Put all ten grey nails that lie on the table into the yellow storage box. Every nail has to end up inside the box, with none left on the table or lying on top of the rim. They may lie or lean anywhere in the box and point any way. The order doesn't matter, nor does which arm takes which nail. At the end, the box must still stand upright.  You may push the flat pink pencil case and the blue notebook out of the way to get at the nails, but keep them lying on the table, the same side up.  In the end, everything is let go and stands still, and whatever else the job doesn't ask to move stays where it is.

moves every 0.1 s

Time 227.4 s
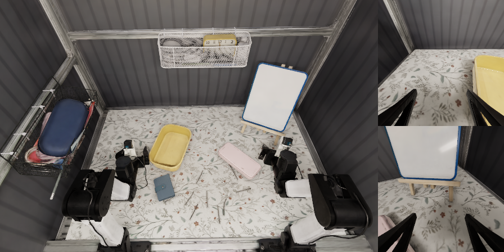C552 R596701372519534592596513476090 L432701377493525597600504506090

L500493500498500501500
L500486500495500501500
L507467498487502504492
L515449498480503506492
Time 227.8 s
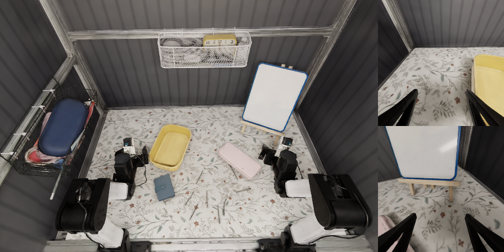C552 R596701372519534592596513476090 L433695377494530595600505505084

L536459488469505508488
L554489474458506510492
L565534460448506512489
L564554451446505513493
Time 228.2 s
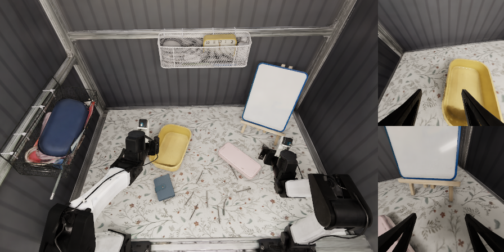C552 R596701372519534592596513476090 L455681376502553585599512490070

L559552450451503513490
L555542452456502512493
L556531455460503511490
L557524457463504509493
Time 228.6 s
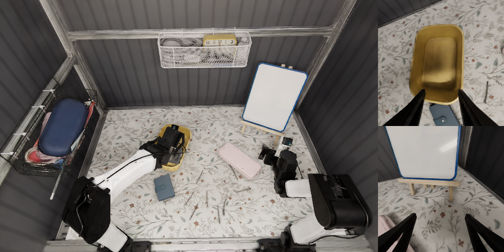C552 R596701372519534592596513476090 L479693364502583555595515474057

L558522458464505508490
L559522456463506506493
L555526457463507505490
L551529457463508504493
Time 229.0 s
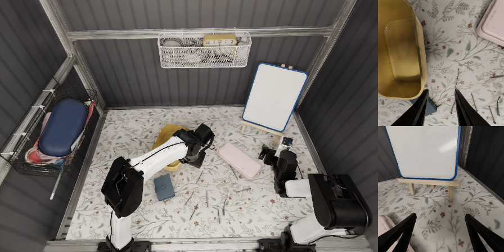C552 R596701372519534592596513476090 L499699357501595531592511462046

L529538463468506503494
L512545470473505503500
L498542477481503502500
L497537485488502502500
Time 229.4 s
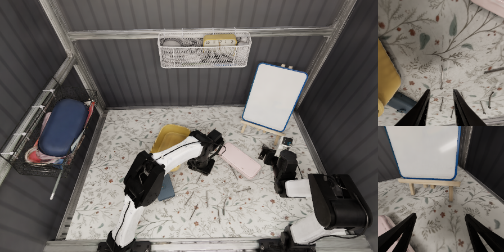C552 R596701372519534592596513476090 L508713348500600504589502454040

L496530491493501501500
L496527496496501500500
L497523498
L497522499
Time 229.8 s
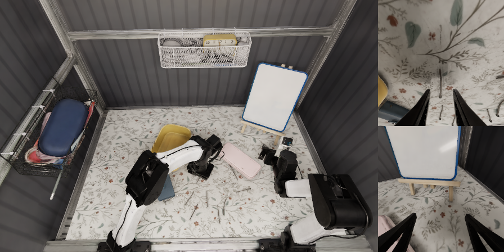C552 R596701372519534592596513476090 L508720347501600502589500454040

L497518499
L496516498497500502500
L495511498497500502500
L495508497497500502500
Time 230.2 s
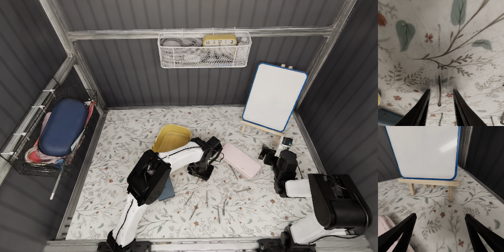C552 R596701372519534592596513476090 L509723347501600502589500454040

L495506497497500502500
L494506497497500502500
L494506496497500502500
L494506496497500502500
L494506497497500502500
L494506497497500502500
L495506498
L495506498
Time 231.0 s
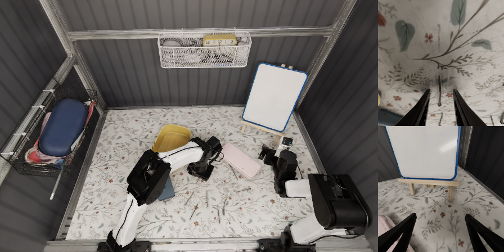C552 R596701372519534592596513476090 L509723347501600502589500453040

L495506498
L495506498
L495506498
L495506498
L495506498
L495506498
L495506498
L495506498498500502460
L495506498498500502460
L497506496498500502481
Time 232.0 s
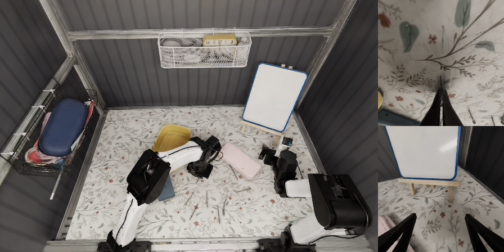C552 R596701372519534592596513476090 L508723348501600502589500454002

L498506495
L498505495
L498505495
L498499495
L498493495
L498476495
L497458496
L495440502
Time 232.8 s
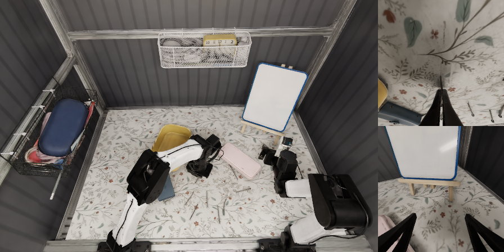C552 R596701372519534592596513476090 L507719347499600499589501454001

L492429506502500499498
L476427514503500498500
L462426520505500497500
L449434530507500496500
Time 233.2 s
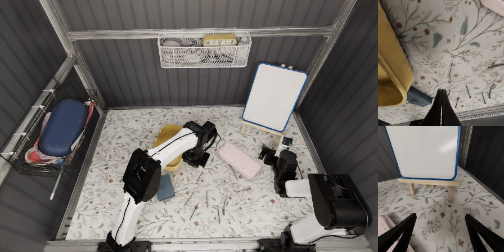C552 R596701372519534592596513476090 L501704354500600500589500455000

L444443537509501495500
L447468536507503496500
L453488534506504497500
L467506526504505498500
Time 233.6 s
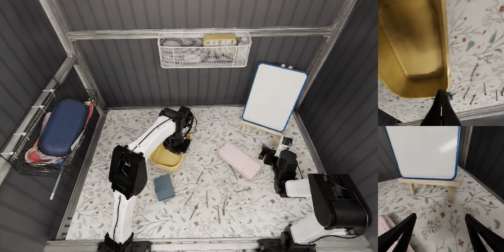C552 R596701372519534592596513476090 L484699365501600502591500458000

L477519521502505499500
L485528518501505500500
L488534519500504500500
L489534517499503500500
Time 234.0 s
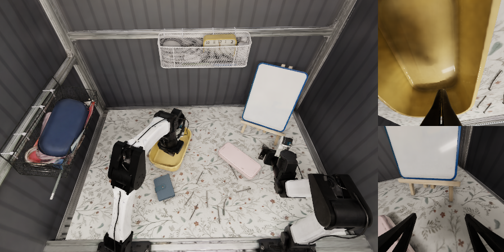C552 R596701372519534592596513476090 L475710370500600499589500455000

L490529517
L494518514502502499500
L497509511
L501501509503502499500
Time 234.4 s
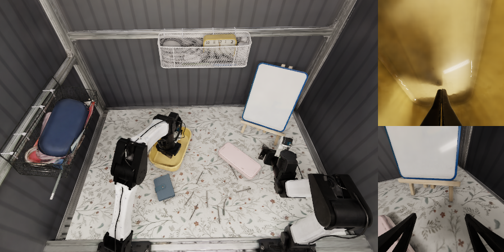C552 R596701372519534592596513476090 L472719373499600497589500454000

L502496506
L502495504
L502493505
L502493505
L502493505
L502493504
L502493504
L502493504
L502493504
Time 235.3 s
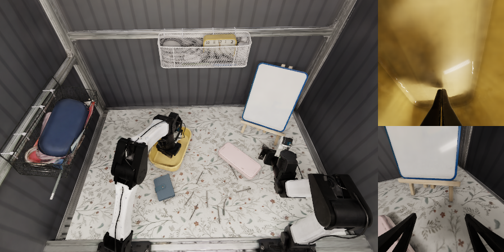C552 R596701372519534592596513476090 L472719374499600498589500453000

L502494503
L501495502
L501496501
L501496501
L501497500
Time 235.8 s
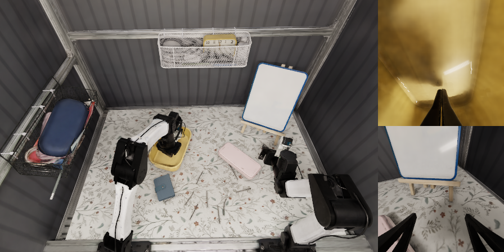C552 R596701372519534592596513476090 L473719375500600499589500453000

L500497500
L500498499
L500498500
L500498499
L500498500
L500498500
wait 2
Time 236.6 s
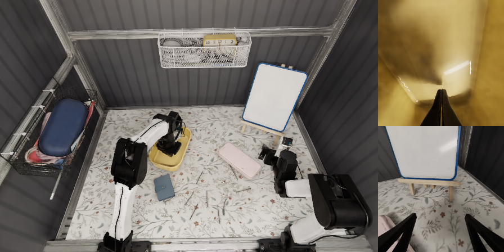C552 R596701372519534592596513476090 L473718375500600499589500454000

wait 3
L501493498500499500514
L502487497501499499508
L506468495503500498505
L508453492504499498500
